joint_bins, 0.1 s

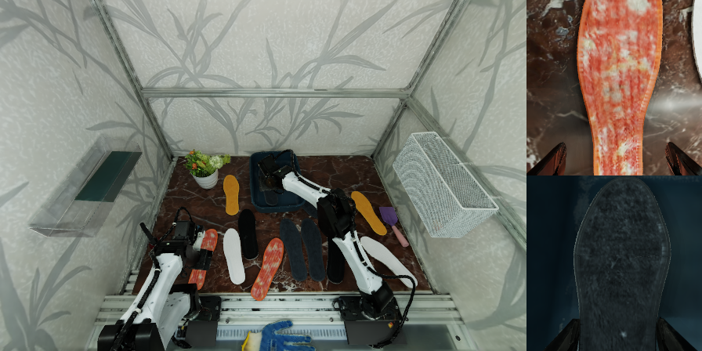R joints 37 144 125 -39 11 25, 509 31 55, 52 14 -84, 17 -98 -6, 63. L joints 3 51 25 -51 1 8, 152 304 46, 21 -2 -98, -10 -100 0, 80. Camera -119 57 878, 64 0 -77, 0 -100 0

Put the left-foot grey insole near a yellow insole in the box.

129 130 126 132 131 125 124 128 131 124 135 128 127 218
